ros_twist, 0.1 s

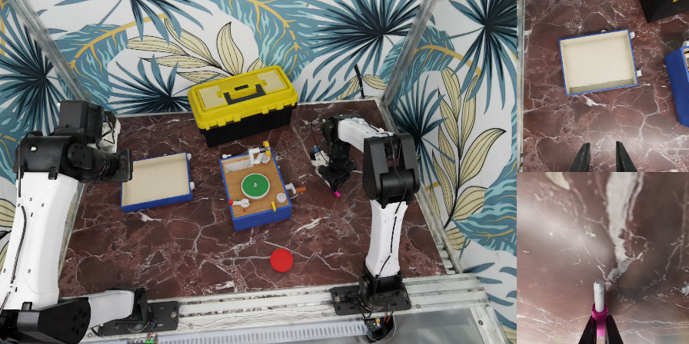R 338 -281 28, -25 -4 -97, 48 -87 -9, 10. L 274 286 301, 47 0 -88, 0 -100 0, 24. Camera -139 -7 882, 55 -3 -84, -8 -100 -1

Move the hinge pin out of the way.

right_twist: {linear: {x: -0.001, y: 0.000, z: -0.024}, angular: {x: 0.00, y: 0.00, z: 0.00}}
right_gripper: {position: 0.000}
left_twist: {linear: {x: 0.000, y: 0.000, z: 0.000}, angular: {x: 0.00, y: 0.00, z: 0.00}}
left_gripper: {position: 0.024}
